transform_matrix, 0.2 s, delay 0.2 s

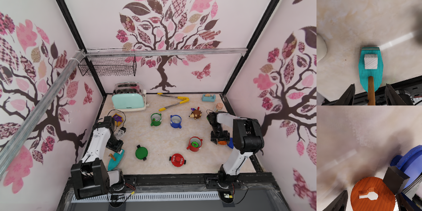R 229 -372 34, -29 -43 -86, -26 -82 50, 72. L 174 333 100, -4 1 -100, -44 -90 1, 43. Camera -139 68 879, 65 0 -76, -2 -100 -1
right matrix: 0.921 -0.260 -0.290 0.229 -0.368 -0.825 -0.429 -0.372 -0.128 0.502 -0.855 0.034; gripper: 0.072
left matrix: 0.899 -0.436 -0.041 0.174 -0.436 -0.900 0.011 0.333 -0.041 0.008 -0.999 0.100; gripper: 0.043

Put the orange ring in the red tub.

right matrix: 0.926 -0.259 -0.277 0.232 -0.359 -0.831 -0.425 -0.373 -0.120 0.493 -0.862 0.032; gripper: 0.071
left matrix: 0.899 -0.436 -0.041 0.173 -0.436 -0.900 0.010 0.333 -0.041 0.008 -0.999 0.100; gripper: 0.044
